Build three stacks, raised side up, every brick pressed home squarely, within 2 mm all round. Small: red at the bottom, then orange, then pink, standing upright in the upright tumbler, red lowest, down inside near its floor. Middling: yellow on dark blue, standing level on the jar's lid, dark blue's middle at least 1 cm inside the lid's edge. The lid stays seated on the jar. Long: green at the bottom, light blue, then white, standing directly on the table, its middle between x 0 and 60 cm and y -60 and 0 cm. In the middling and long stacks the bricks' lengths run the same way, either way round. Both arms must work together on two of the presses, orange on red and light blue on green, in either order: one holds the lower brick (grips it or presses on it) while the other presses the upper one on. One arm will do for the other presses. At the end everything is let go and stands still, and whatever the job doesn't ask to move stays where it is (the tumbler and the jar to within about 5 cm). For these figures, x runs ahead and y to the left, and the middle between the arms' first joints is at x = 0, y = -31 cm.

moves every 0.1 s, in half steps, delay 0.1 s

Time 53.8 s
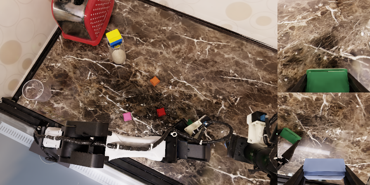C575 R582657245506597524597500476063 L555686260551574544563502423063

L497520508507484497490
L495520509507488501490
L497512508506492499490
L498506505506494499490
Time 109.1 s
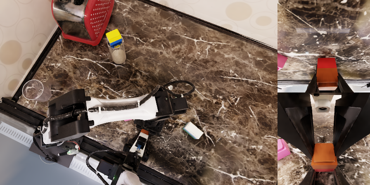C575 R507692256539538584591500458031 L507686258487595471591500459030

L470538512509502515490
L470538512509502515490
L473536513509502515490
L473536513509502515490
L480526509507502510490
L488514508505500506490
L494506505504500503490
L499500503504500498490
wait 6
R500498500500500500514 L499500503504500500516
R500498500500500500514 L499500503504500500516
R497500499499500503509 L499500503504500498515
R490508498497500508500 L507494501
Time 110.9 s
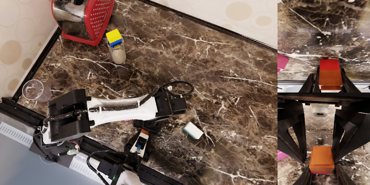C575 R508690256541535584591497458044 L506687258485595472591503459045

R488510499496500511500 L512488501501500493500
R488510499496500511500 L513488500501500493500
R488510499496500511500 L505470506499502498500
R490508498497500508500 L498452510499504503500
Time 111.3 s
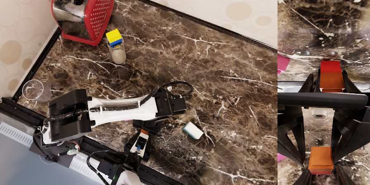C575 R508691256540536584591498458044 L506687258485595473591503459045

R493506499496500506500 L507428530504526498505
R495504498 L514414544506550495505
R508484488496502495500 L511432561514572487500
R518464476493502485500 L497464574517584483500
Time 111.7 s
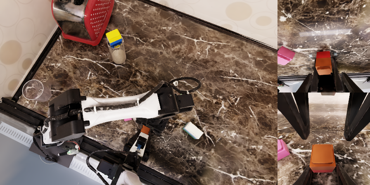C575 R507691256540538583590499457044 L512674263489597479583497444049

R508424465490508489500 L450494563516590488500
R493392452488512497500 L426496550516592488500
R514388474486514504500 L415490535515590484500
R555400499483516506500 L428480531513586476500
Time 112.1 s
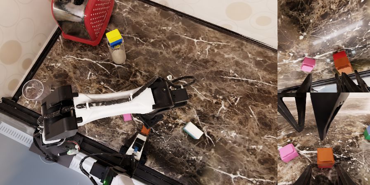C575 R502678252540543581589503455044 L500677268483598490553501415049

R613424525478520499500 L444492526509572476500
R639442543474522497500 L451508523507558481500
R647456546471518494500 L473514517503542488500
R636462547471514496500 L485512511503530492500
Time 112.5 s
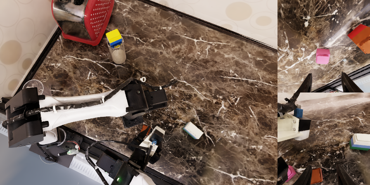C575 R522664259549552570580506441044 L488678270486599496526500403049

R628464548473512499500 L503502512502518490500
R625466550472510502500 L505496511502510490500
R624472553473510504500 L509490509502506490500
R620470559475510507500 L508488507501504493500
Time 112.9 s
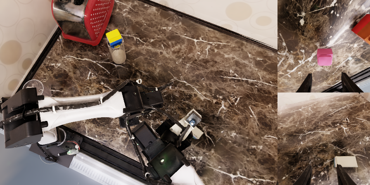C575 R546657266556561556570501429044 L488679270487599497520500402049

R612470569483510510500 L506488508501504493500
R610472575491510513500 L505488506501502493500
R593498563492510511500 L505488506501502493500
R576524550491510509500 L504492505
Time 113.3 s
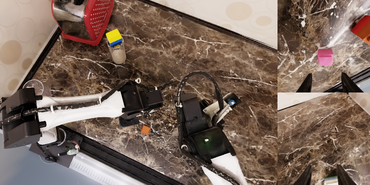C575 R565651275558567547561502421044 L488678271488599498519500402049

R541542532487504506500
R517544518489500505500
R500526515495498503500
R500514513
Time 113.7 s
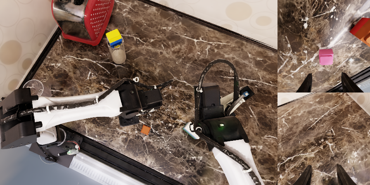C575 R572656278558571540557500418044 L488678271490600498518500402050

R501512511
R501510511
R502510510
R502510510
R502508508
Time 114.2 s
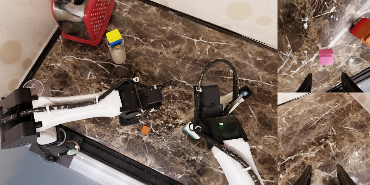C575 R572657279558572539557499418044 L488678271490600498518500402050

R501504506
hold
hold
hold
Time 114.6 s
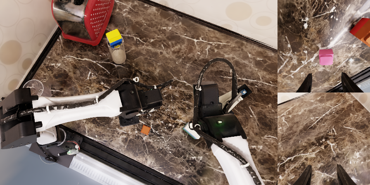C575 R573657279558572540558499418044 L488678271490600498518500402049

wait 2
L510516502500498496500
L522530505502498490500
L514546502501498493500
L506556499
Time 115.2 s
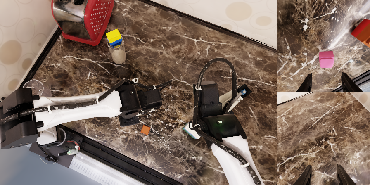C575 R573657279558572540558499418044 L489681271493600499518500402050

L496556497499498503500
L496550495
L501534497499498503500
L499524498
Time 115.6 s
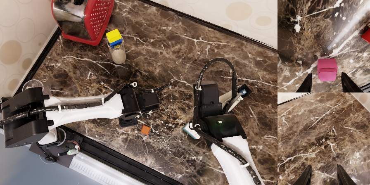C575 R573657280558572540558499418044 L487688271491600498518500402050

L501514497
L501512497
L502508499
L502506499
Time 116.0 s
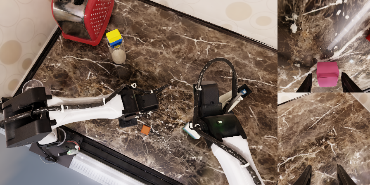C575 R573657280558571540558499418044 L487689271491600498518500402050

L501506497499498503494
L501506497499498503494
L501506497
hold
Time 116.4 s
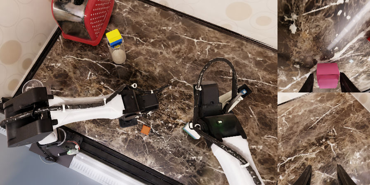C575 R573657280558571540558499418044 L487690271490599498519500402044

hold
hold
L503498501500500500460
L503498501500500500460
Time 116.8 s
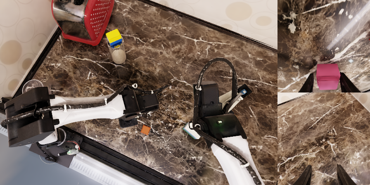C575 R573657280558571540558499418044 L487690271490599498520500402030

L503498501500502500471
L503498501500502500471
L503498501500502500471
hold
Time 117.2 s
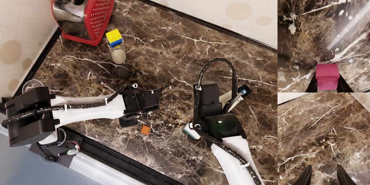C575 R573657280558571540558499418044 L487690271490599498520500402031

hold
hold
hold
L491482495500500504490
L485466492499502507490
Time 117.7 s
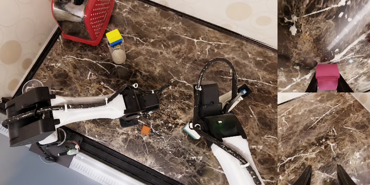C575 R573657279558572540558499418044 L487690271489599498520500402031

L498440486498522505490
L510420480497542504490
L533420467498564501490
L542430458498578501490
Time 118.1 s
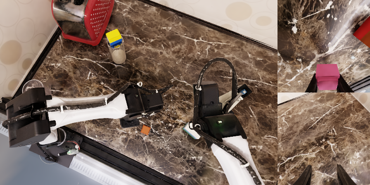C575 R573657279558572540558499418044 L491681269489599498505499400031

L545452455499580503490
L549474458500578504490
L551496463501558502490
L555506466503542496490
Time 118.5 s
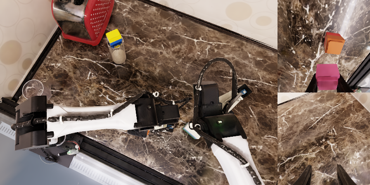C575 R573657279558572540558499418044 L501674261491600501468499405031

L533514476502524499490
L513520485504514503490
L505514496504506503490
L502508499
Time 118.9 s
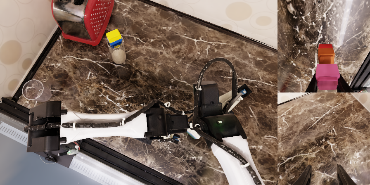C575 R573657279558572540558499418044 L504676258490599503460498409031

L504504500
L504502500
L504502498
L504502498
L504502498
L504502498
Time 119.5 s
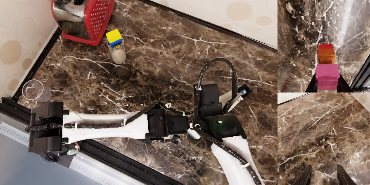C575 R573657279558572540558499418044 L505677258490599504459499409031

hold
hold
hold
hold
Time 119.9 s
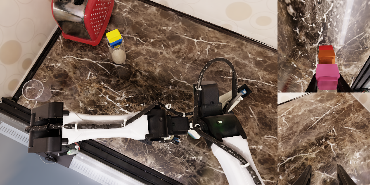C575 R573657279558572540558499418044 L505677258491599504459500409031

hold
L499506498498498501490
L501510497498496501490
L500514496498494501490
L500516496498492501490
L497514495498492501490
L496512495498494501490
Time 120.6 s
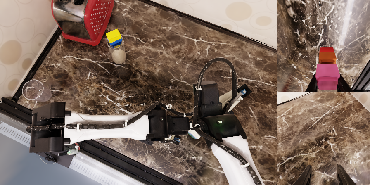C575 R573657279558572540558499418044 L506678257491600504459500409031

L494508496498494501490
L495506498
L495504498
L495504498
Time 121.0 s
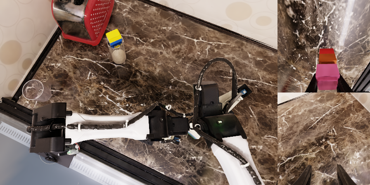C575 R573657279558572540558499418044 L506679257491600504460500408031

L495504498
hold
hold
hold
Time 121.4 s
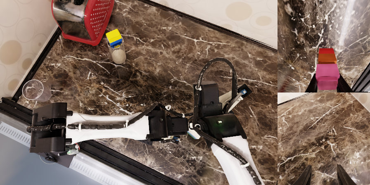C575 R573657279558572540558499418044 L505679257491599504462500408031

hold
L501498497
L500498496
L500498496
L501498497
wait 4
L500500500
L499502503501500502490
L499504503
L497508504500500504490
L497512504
L497514504501500506490
L497512504
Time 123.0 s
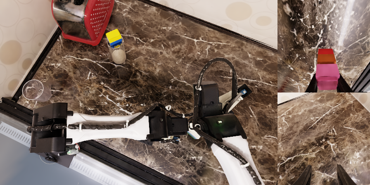C575 R573657279558572540558499418044 L505680257490599503462499408031

L497512504
L497512504
L497512504
L497510504
L497512504
L497510504
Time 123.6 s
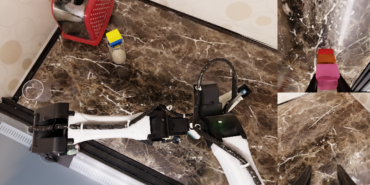C575 R573657279558572540558499418044 L505680257489599503462499408031

L497510504
L497510504
L497510504
L492518502
L488526499
L484532499501500506490
L479536499502500508490
L477536498501500511490
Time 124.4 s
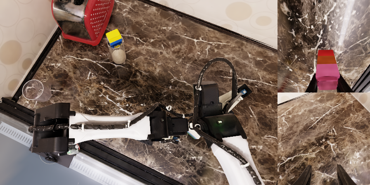C575 R573657279558572540558499418044 L505681257489599503462499408031

L472540497500500513490
L473540499500500513490
L473540499500500513490
L473540499500500513490
L473540499500500513490
L482528499500500509490
L491516500501500502490
L496508500500500500490
L500502500501500497490
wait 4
L491484500500500500490
L483464501500500504490
L459432510501496502490
L438400522501494497490
L400394536501490493490
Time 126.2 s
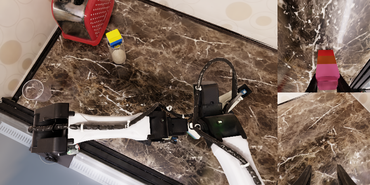C575 R573657279558572540558499418044 L501677257486599503462498407031

L362400549500486496490
L336424554499486503490
L332440552498488505490
L339450546498492505490
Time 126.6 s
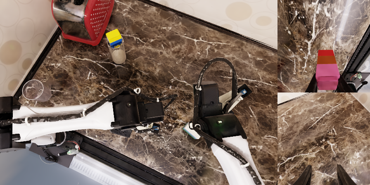C575 R573657279558572540558499418044 L480665265487599502472498404031

L340450546499494503490
L344450544498496501490
L344452544500500500490
L351456550503502496490
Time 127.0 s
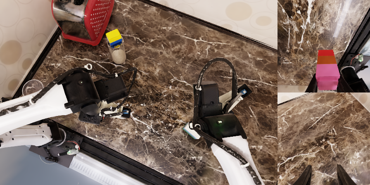C575 R573657279558572540558499418044 L457658274488599498482496402031

L356458551506506495490
L356462551514506496490
L354464546517508499490
L350468543512508503490
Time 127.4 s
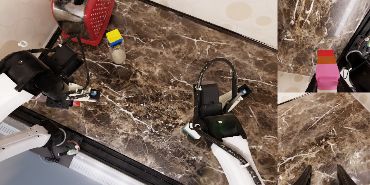C575 R573657279558572540558499418044 L437652283492600501491501400031

L351470541507506506490
L354478552501504506490
L357480567503502505490
L381498558503502505490
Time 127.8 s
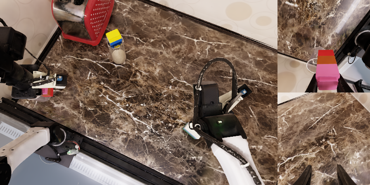C575 R573657279558572540558499418044 L409649292492600499506499400031

L402512546506504504490
L444514517506508504490
L470514501504508503490
L489510494503508501490
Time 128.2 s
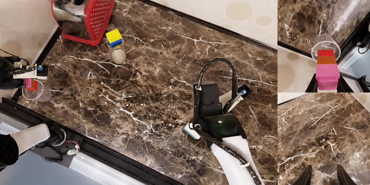C575 R573657279558572540558499418044 L398652297492600498507498400031

L495506494
L496498495
L496496497
L496496495
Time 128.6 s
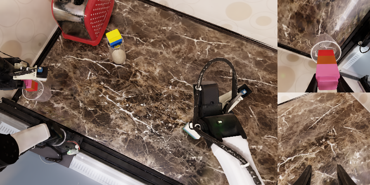C575 R573657279558572540558499418044 L398653297492600497505497400031

L496496497
L498496496
L500496496
L501496497
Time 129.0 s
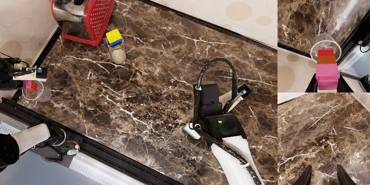C575 R573657279558572540558499418044 L397653296492600498505498400031

hold
hold
hold
hold
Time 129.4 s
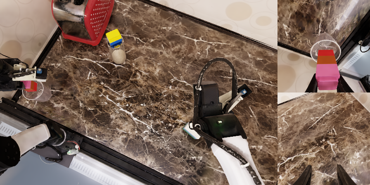C575 R573657279558572540558499418044 L397653296491600499505499400031

L485516520509500505490
L470530540519500509490
L471564533517500508490
L481586520511500506490
L491590509504500503490
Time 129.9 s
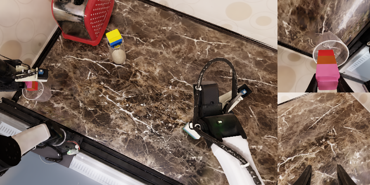C575 R573657279558572540558499418044 L395663297490600502505502400031

L494582505504500503490
L494564507504500503490
L496556502500500500490
L496538502498500501490
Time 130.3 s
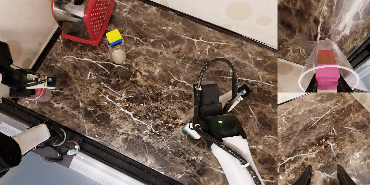C575 R573657279558572540558499418044 L396675295491600500505501400031

L497528499496500500490
L498516501
L498510501
L498506501
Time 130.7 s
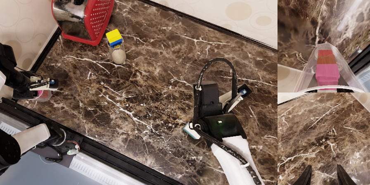C575 R573657279558572540558499418044 L395678295491600500505500400031

L499506498
L499506498
L499504498
hold
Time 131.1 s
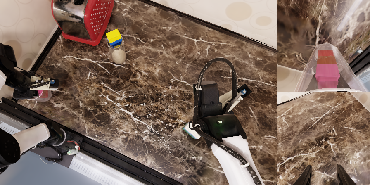C575 R573657279558572540558499418044 L395678295491600499505499400031

hold
hold
L500500500500500500514
L500500500500500500507
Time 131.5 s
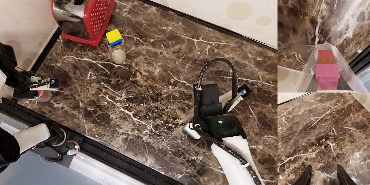C575 R573657279558572540558499418044 L395678295491600498505499400031

L500500500500500500506
hold
hold
hold
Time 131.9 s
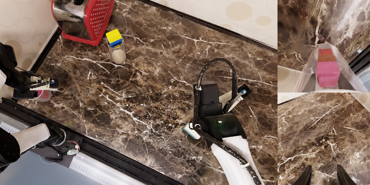C575 R573657279558572540558499418044 L395678295491600498505499400038

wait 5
L504494494497500499500
L506488489495500498500
L507474486495500498500
L506458484495500498500
L507442481492500497500
L511432475491500495500
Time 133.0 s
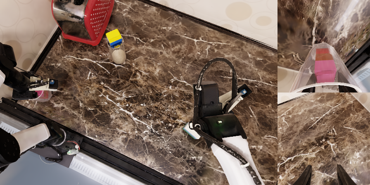C575 R573657279558572540558499418044 L396675294492600495505496400038

L511412475492494497500
L511396475492488497500
L537398505504486503518
L563414526513488505518
